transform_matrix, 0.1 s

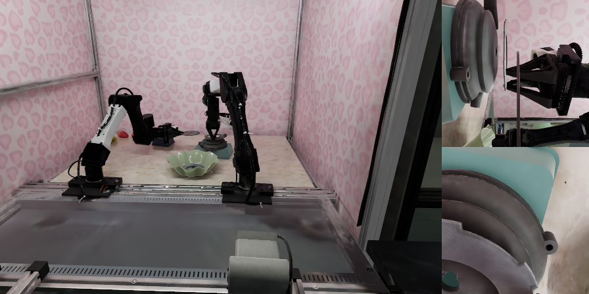R 373 -132 109, 2 0 -100, -100 -4 -2, 20. L 410 39 111, -3 -100 2, 3 2 100, 2. Camera -998 -292 536, 94 8 -33, 9 -100 0
right matrix: 0.040 -0.999 0.018 0.373 -0.999 -0.040 0.003 -0.132 -0.002 -0.018 -1.000 0.109; gripper: 0.020
left matrix: 0.999 0.025 -0.035 0.410 -0.035 0.022 -0.999 0.039 -0.024 0.999 0.023 0.111; gripper: 0.002

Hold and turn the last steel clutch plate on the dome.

right matrix: 0.147 -0.988 0.055 0.373 -0.989 -0.147 0.007 -0.137 0.001 -0.055 -0.998 0.115; gripper: 0.009
left gripper: 0.000
